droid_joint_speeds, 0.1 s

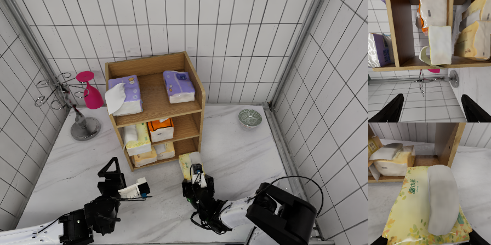R joints 54 86 16 37 39 22, 268 -113 66, 89 16 -44, 18 -98 0, 75. L joints -68 48 18 18 -69 80, 227 155 228, 100 0 -8, -8 2 -100, 92. Camera -123 -68 882, 64 0 -76, -1 -100 -1

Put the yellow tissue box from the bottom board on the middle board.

[-0.01, -1.00, 0.41, -1.33, -0.11, -0.12, 0.26, 0.00, 0.00, 0.00, 0.00, 0.00, 0.00, 0.00]
